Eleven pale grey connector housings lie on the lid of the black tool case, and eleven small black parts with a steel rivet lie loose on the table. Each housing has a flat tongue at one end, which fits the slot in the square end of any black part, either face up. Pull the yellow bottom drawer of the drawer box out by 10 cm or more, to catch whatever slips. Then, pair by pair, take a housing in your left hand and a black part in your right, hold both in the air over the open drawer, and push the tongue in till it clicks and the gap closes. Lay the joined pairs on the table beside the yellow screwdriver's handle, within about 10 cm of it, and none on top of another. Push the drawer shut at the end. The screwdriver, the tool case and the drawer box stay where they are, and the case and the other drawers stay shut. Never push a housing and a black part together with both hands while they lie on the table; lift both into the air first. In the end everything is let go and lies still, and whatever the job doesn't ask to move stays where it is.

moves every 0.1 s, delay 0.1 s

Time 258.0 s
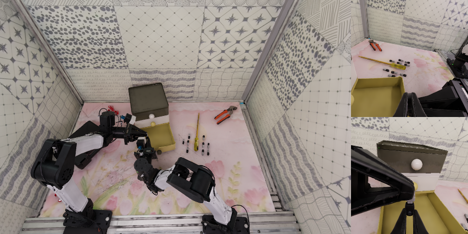C553 R467690357498503600599488503011 L467682358599510500502480402008

R500497500 L500502500
L500503500
L500503500
L500503500
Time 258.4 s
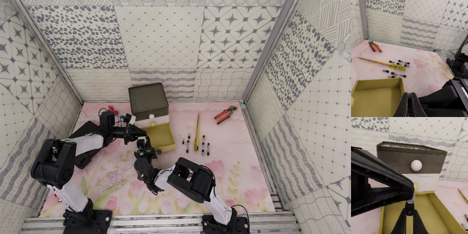C553 R467690357498503600599489503011 L467681358600510500502480402008

L500504500
L500504500
L500504500
L500503500
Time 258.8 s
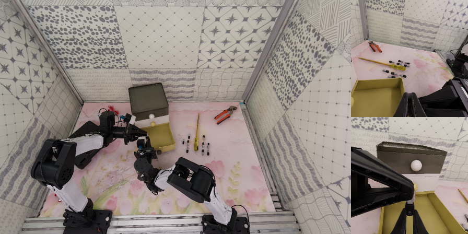C553 R467690357498503600599489503011 L467681358600510500502480402008

L500503500
L500503501
L500503501
L500503501
L500503501
L500503501
R501500499 L500500501
R501501498 L500498501500500500493
R501500499 L500500500
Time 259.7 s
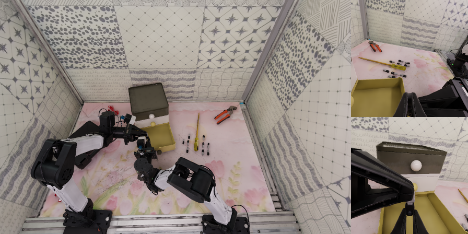C553 R467690357498503600599490502011 L467681358600510500502480402008

R501498499 L500502499
R500482500503500506490 L500512497494500502493
R499467501506500511490 L500523495489499503493
R500447501510500520490 L499536491482498506493
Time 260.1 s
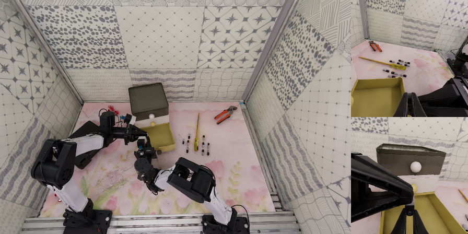C553 R467689357498502600600491502011 L467682358599510500502480402008

R501426502514500527490 L499549487476497508493
R505404501519499536490 L498561481469497510493
R509382499524499545490 L497574475462496513493
R515360497529499554490 L496586468455496516493
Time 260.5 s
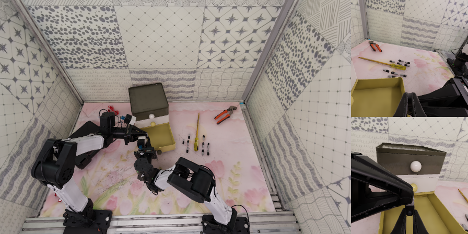C553 R467689357498502600600491502011 L467682358600510500502481402008

R521338494534499563490 L494599461448495519493
R521339494534499562490 L494597460449495519493
R521340494534499562490 L494595460449495519493
R511381497524499546490 L496569473463496513493
R502422501515499529490 L498544486476497508493
R501463500507500513490 L499518493490499504493
R501503499499500498490 L499494500502501500493
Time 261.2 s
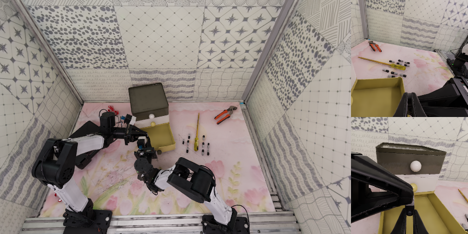C553 R467689357498503600600490502011 L467682358600510500502480402008

L499496499
L499497500
R500497499 L499497500
R500497499 L500497500
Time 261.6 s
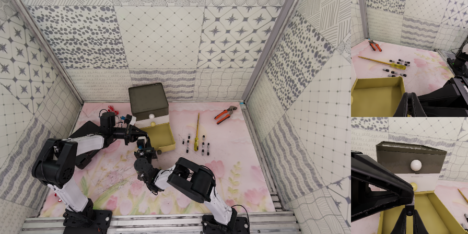C553 R467690357498503600599489502011 L467683358599510500502480402008

R500497499 L500497500
R500497500 L499497500
R500497500 L499497500
R500497500 L500497499
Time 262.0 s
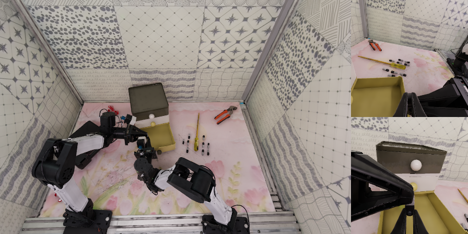C553 R467690357498503600599489502011 L467683358599511500502480402008

R500497499 L499497499
R501497500 L499497500
R501498500 L500498500
hold
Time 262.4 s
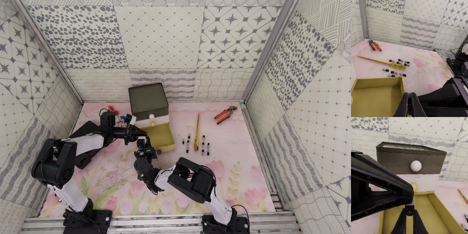C553 R467689357498503600599490502011 L467682358599511500502480402008

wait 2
L499500500500500499525
L500500500500500499525
L500500500500500499519
R499507500
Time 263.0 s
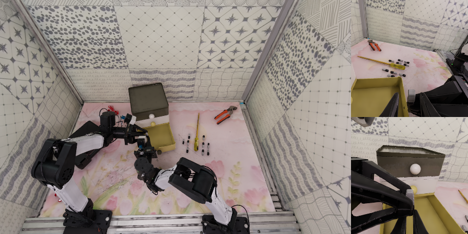C553 R467687357498502600600492502011 L467682358599510500502479402031

R499507500
R499507500
R499507500 L494498500501498500500
R500507500 L489495501501497500500
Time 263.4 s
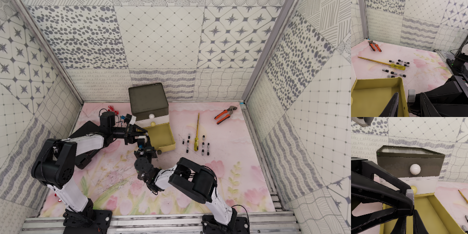C553 R467687357498502600600492502011 L467682358600510500502480402032

R500507500 L472493501498490502500
R500506500 L456489502497483503500
R500507494499499498490 L438494503491470509500
R502507488499498498490 L429502504484461515500
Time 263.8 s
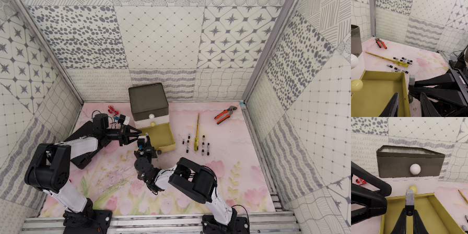C553 R467687357498502600600492502011 L458681358599512511513476404032

R517509481497496495490 L423513503477456521500
R531507474496494494490 L420522501472454525500
R548509482488491486490 L419527498469456526500
R557512494480489480490 L418528495469459527500
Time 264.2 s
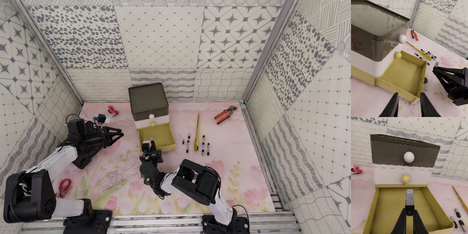C553 R476692352496507600598483506011 L434681359582532548557468424032

R567523503466489475490 L417523495469463529500
R576539506454492471490 L416517495470467530500
R574544502447495477490 L416515492469472530500
R572546497442499483490 L416519489466475529500
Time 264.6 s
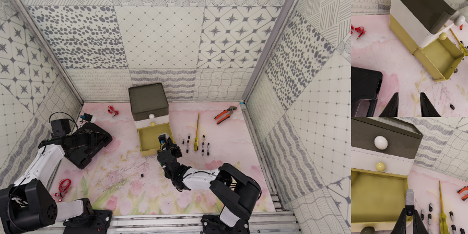C553 R498690356494531595594470516011 L410685360549564560587470462032

R570538500442506493490 L416523486462480528500
R570528501443512501490 L417522482460483528500
R566527503448516507490 L418519481460487527500
R561535503451519510490 L419517479460490527500
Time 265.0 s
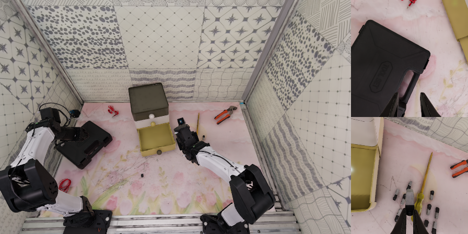C553 R521693366505570571595475518011 L385691361518589541598485490032

R558547500456520512490 L422518483461494524500
R556550500461521514490 L424518487462497522500
R546550496467519514490 L437519487466500518500
R537549495472517513490 L449519484469502515500
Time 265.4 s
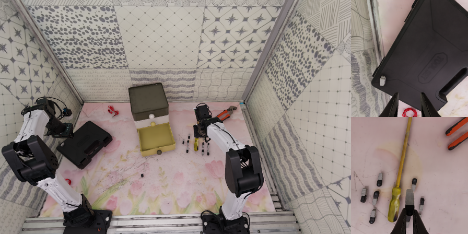C553 R543704374509592539599490500011 L361698363495599510600505501032

R522548491479511511490 L468514480474503511500
R512546490484508509490 L479509481479504509500
R503538490489504506490 L487502483486503506500
R500533493493502504490 L492497486491503504500
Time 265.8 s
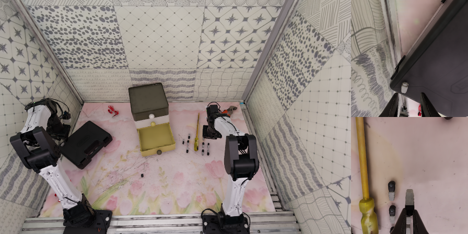C553 R553718375505598521599498487011 L352705362486599490599513497032

R498525494495501503490 L494495490494502503500
R499522492496501502490 L495495492495502503500
R500517491495501501490 L495495492495502502500
R500514490495501501490 L496496493495501502500
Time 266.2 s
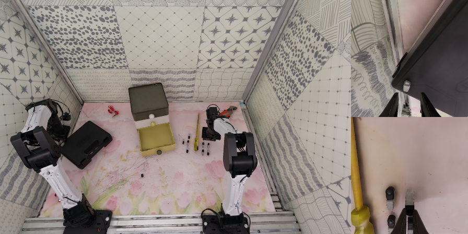C553 R553723376503598520599500486011 L351705361485598487599515496032

R501512491495501501490 L497496494496501502500
R501512490495501501490 L497498496497500501500
R501512489494501501490 L499501497
R500512488494501501490
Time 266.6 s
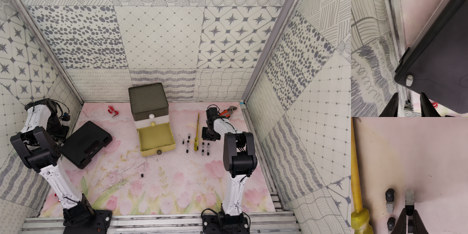C553 R553724376503598521599500486011 L350704359483597484598517494032

R500511489494501500490
R500507490495500500490
R500503494497500500490
R500500497
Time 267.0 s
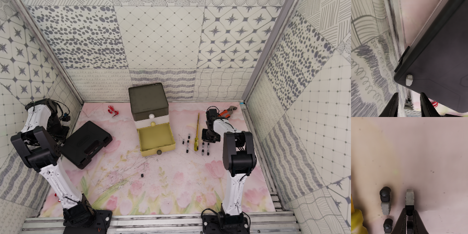C553 R553726374503599517599500485011 L350704359483597483598516494032

hold
hold
hold
R500500500500500500514
R500500500500500500510
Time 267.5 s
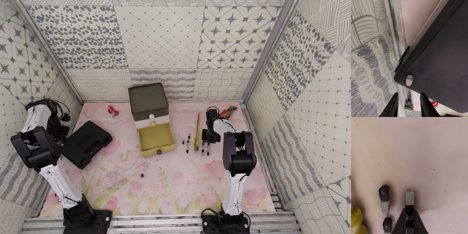C553 R553726373503599516599500485011 L350704359483597483598516494032

R500500500500500500508
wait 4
R500493500
R500487500
R494470496500499500500
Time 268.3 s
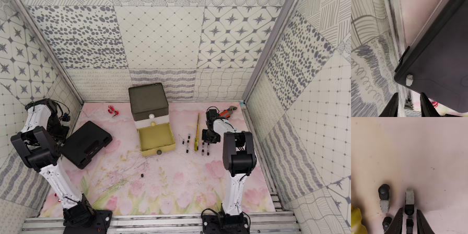C553 R553727373503599515599500485020 L350704359483597483598516494032

R489452494
R471438490503497500500
R455429485506495500500
R439440475505493500512
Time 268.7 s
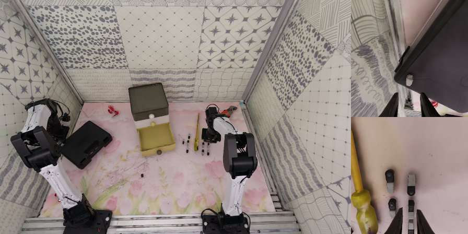C553 R549718370502599512599499486020 L350704359483597483598516494032

R434455467504492499512
R436472463503493498506
R438482461502494498500
R439488461503494498500
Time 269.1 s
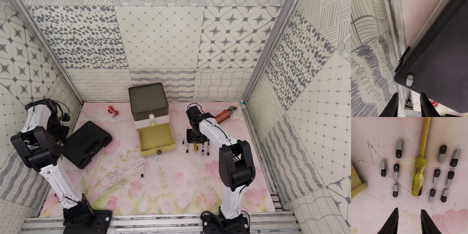C553 R526707360500599515600500499032 L350704359483597483598516494032

R439489463504494498500
R439490465506494499500
R438491466506494500500
R438495467507495501500
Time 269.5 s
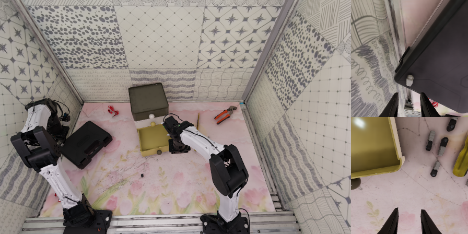C553 R504707346500599514599499511032 L350704359483597483598516494032

R437499469507496501500
R435505471507497501500
R433509474507497501500
R434512475507499502500
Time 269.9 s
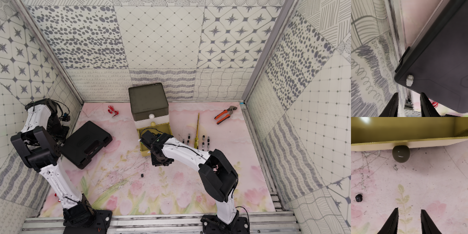C553 R484709332499599516598498520032 L350704359483597483598516494032

R435513476507500503500
R445516482507502504500
R454518487507503504500
R471515496507504503500
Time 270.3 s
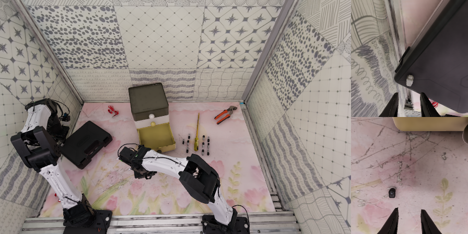C553 R466717322498598518597498524032 L350704359483597483598516494032

R480511503506504503500
R487502506506503503500
R490497507506502503500
R492495506505501502500
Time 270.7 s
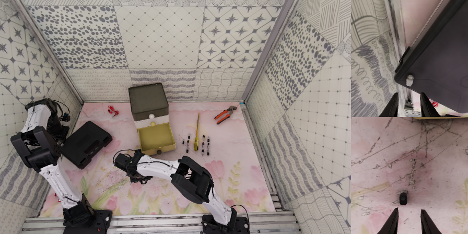C553 R462722320497598520598498521032 L350704359483597483598516494032

R493495504504501502500
R494495504504500501500
R494495504504500501500
R494495503504500501500
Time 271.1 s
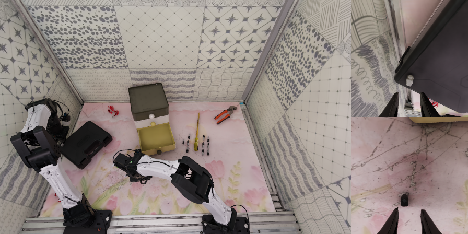C553 R461722321497598521598499520032 L350704359483597483598516494032

R494496502503500501500
R496498501
hold
hold
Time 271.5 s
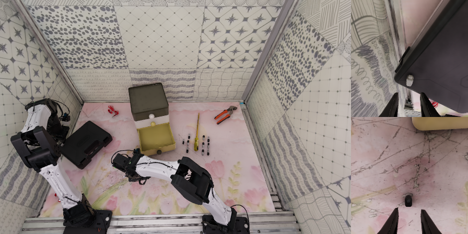C553 R460720322496597524598499520032 L350704359483597483598516494032

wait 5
R499504501 L499504499
R499508502 L498507498
R499507502 L498507498
R499508502 L499510496
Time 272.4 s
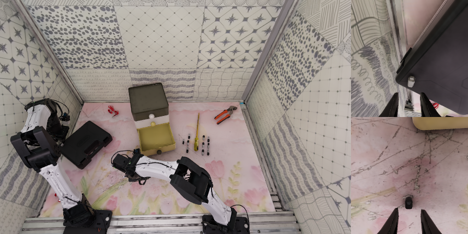C553 R459722322496597524598499520032 L349704359482597484598517495032

R499507502 L500512495
R499509503 L501514494
R501508502 L501511494
R501509503 L501511495
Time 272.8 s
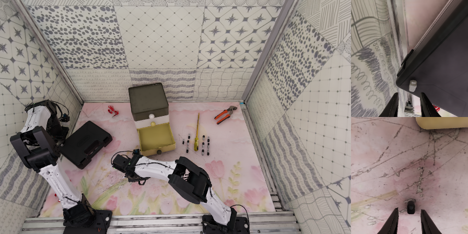C553 R458724322496597525598499520032 L348706359482597484598517495032

R502509503 L501511495
R503508503 L502509495
R504507502 L502507496
R505505501 L502505496
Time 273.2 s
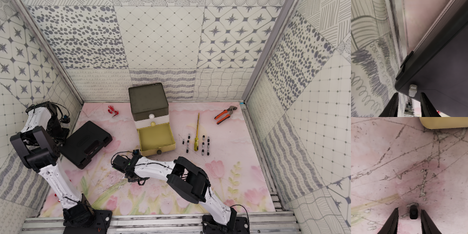C553 R458725323495597525598500520032 L348708359482597484598517495032

R505504500 L502504496
R506504500 L503504495
R506504500 L503504495
R506505500 L502503496
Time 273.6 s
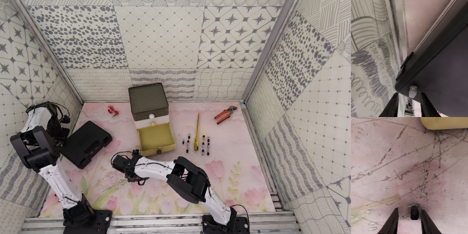C553 R457725323495597525598500520032 L348709358482597484598517495032

R504503500 L501501498
R502501500
hold
hold
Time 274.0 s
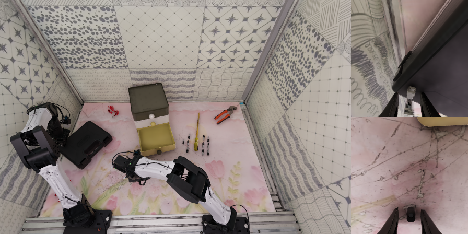C553 R459726323496597525598499519032 L349710358483597483599516494032

hold
hold
R501501500499499501487 L500500500500500500485
R502502500499499501487 L500501500500500500485
R501502500499500501487 L500502500500500500486
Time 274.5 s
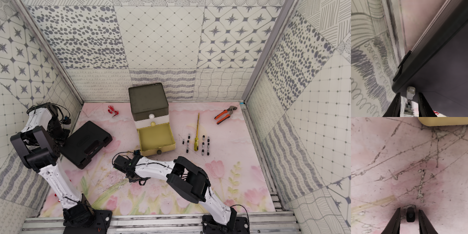C553 R459727323496597524598499520022 L349710358483597483599516494021

R502502500500500500494 L500503500500500500494
R503502500500500500492 L500502500500500500493
R504502501500501499495
R504502500
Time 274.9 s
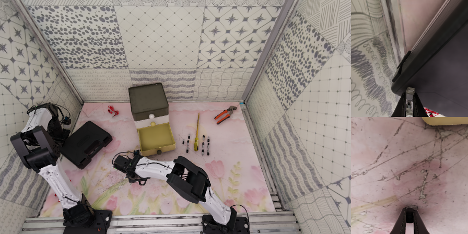C553 R458727323494597524598500521011 L349710358483597483599516494011

R504502500
R504502500
R504496500500501499489 L501493500500501501490
R504491500500501499489 L503486500500501500490
R504482502499500502490 L516474502504502499490
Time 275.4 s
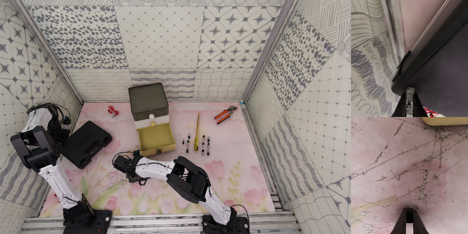C553 R458727323494597524598500521011 L349710358483597483599516494010

R504472504499500506490 L530463503508504499490
R501459510498498518490 L550456511522505496490
R494446514498496529490 L567455519534505492490
R484434521501492543490 L576460527546505487490
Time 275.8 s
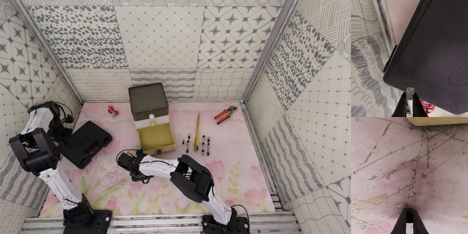C553 R462724324491597521598505520011 L358704357485598491599514491010

R474428527506488552490 L576465536553505483490
R476430528512484553490 L577470537554507479490
R478431530517482552490 L578469538554510477490
R482430530524480550490 L580467536553515476490
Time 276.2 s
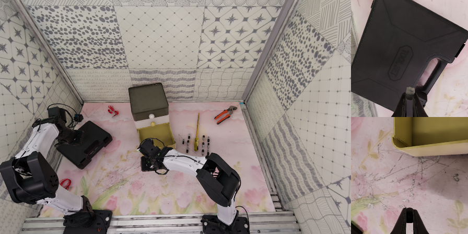C553 R466712331454586521588541524011 L382698358502595532599502488010

R484426531530479549490 L581463535553519475490
R488423530537477547490 L582459532552524474490
R490420530543477545490 L583454530552528474490
R494422527548476541490 L584450525552533475490
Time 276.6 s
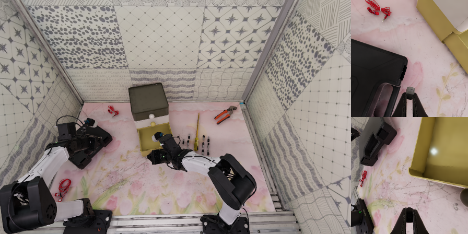C553 R469704341423559526564564543011 L407698360531571563594486469010

R498425525551476537490 L585446520552537476490
R500438523551476530490 L583453514546540477490
R504451521551477524490 L582464507539542478490
R504456522549479519490 L581473504531542480490
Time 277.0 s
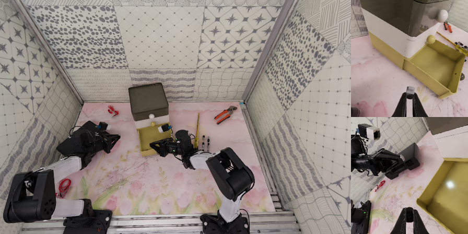C553 R472694352407523527536558574011 L432696364566536565574482435010

R503454525549481516490 L579478501525542482490
R499448526547483514490 L574471503524539485490
R497449523544484512490 L569463507525536486490
R491459514535486509490 L558461505522529489490
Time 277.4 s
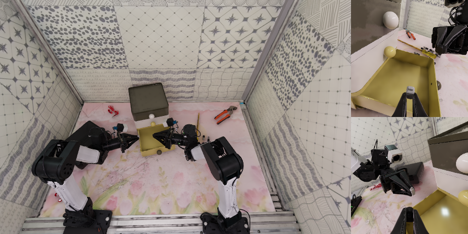C553 R474688363402502519519530593011 L456699365592515537540482410010

R487471508527488506490 L549467501517524492491
R487481501518490504490 L533474498512516494491
R489487499512493503490 L523480499508511496491
R491488497509495502490 L513486500505506497491
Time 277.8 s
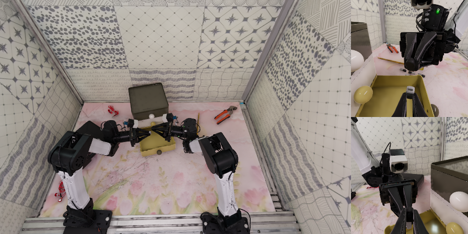C553 R473682368401494510509510599011 L470692366598505517518492402010

R493488496507496502490 L508489501504504498491
R493487496507496502490 L506490501504503498491
R493487497506496502490 L506491501504503498491
R493487497506497502490 L506491502504503498491
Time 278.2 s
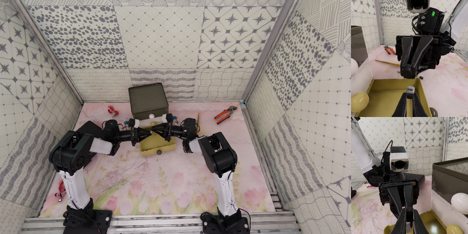C553 R472682367401494509508509599011 L471691366599504515515493401010

R493488497506497502490 L506491502504502498491
R494491497505497502490 L505492501504502499491
R496494497503498501490 L502494500503501499491
R498498499 L501497500
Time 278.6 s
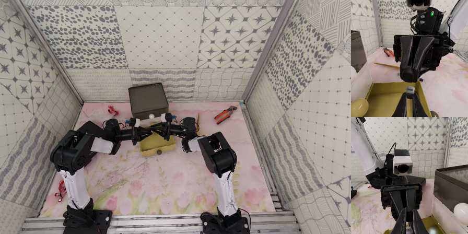C553 R471680367400492506505504600011 L472690366599502513513495401010

L500498501
hold
hold
hold
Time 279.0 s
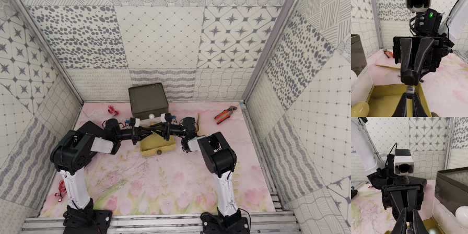C553 R471679366400492505505504600011 L472689366599502513513497401010

hold
R501502500 L499499500
R502504500 L498496500
R502505500 L498494500
R503507500 L498493500
R503522499494500497490 L498480501506499499491
R504536498487499494490 L497468502512499497491
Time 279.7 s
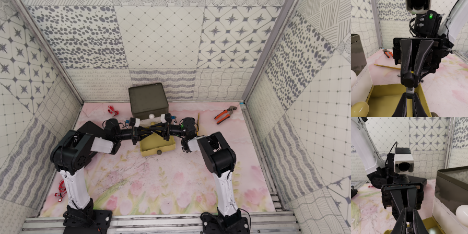C553 R470680366400492505504504600011 L472689366599502513513496401010

R506552495480499491490 L497454502519499495491
R507568492473498488490 L496439502526499493491
R509585487466498485490 L496425500534499491491
R511600482458497483490 L495410499541499490491
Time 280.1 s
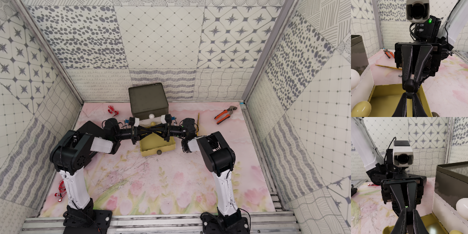C553 R471683367400493505505505600011 L472688366599501513513496401010

R515618474449496480490 L494394496550499488491
R518635467440495476490 L493378492558498486491
R516633466441495477490 L493379492557499486491
R516631466441495477490 L493379492557499486491
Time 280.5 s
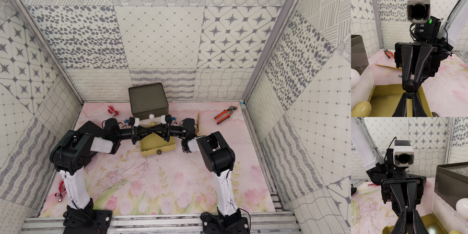C553 R471683367400493505505503600011 L472688366599502513513496401009

R511591477458496483490 L496409496542499490491
R505556489473498489490 L499438500528500493491
R502523494487499496490 L501467498513500497491
R500488498502500502490 L502496496499501501491
R501491499 L501495498
R502494499 L500494498
R502494499 L500493498
R501494498 L500493498
R501494498 L500493498
